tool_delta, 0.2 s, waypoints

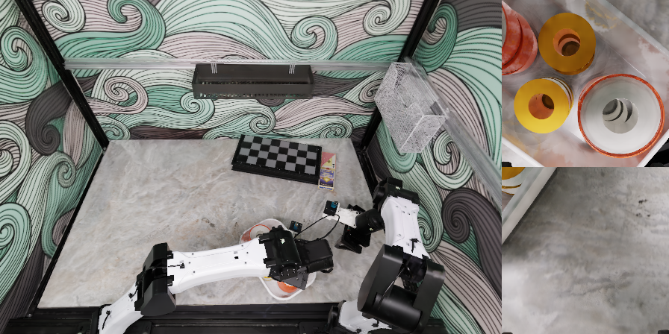R 275 759 380, -38 91 17, 38 -1 92, 80. L 92 752 274, 9 95 31, 94 2 -35, 80. Camera 888, 0 77 64, 100 -1 0

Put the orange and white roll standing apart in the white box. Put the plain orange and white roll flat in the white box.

R500500500500500500501 L504499487497501499501
